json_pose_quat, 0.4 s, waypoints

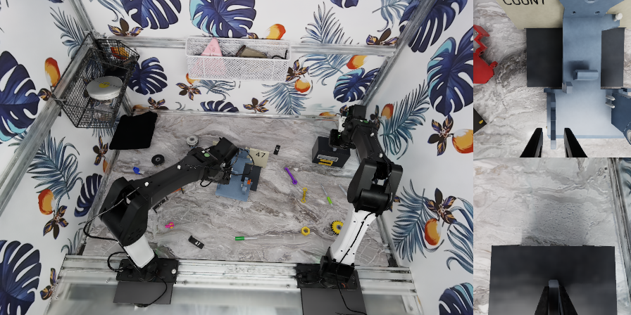R 503 -401 121, 45 -6 -89, -16 -99 -2, 10. L 318 79 133, 39 -8 -92, -19 -98 0, 20. Camera -144 17 936, 56 0 -83, 3 -100 2
{"right": {"position": [0.503, -0.401, 0.121], "rotation": [0.011, 0.969, -0.080, 0.232], "gripper": 0.010}, "left": {"position": [0.318, 0.079, 0.133], "rotation": [0.020, 0.975, -0.094, 0.200], "gripper": 0.020}}

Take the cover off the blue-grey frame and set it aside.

{"right": {"position": [0.513, -0.401, 0.120], "rotation": [0.013, 0.965, -0.085, 0.249], "gripper": 0.000}}
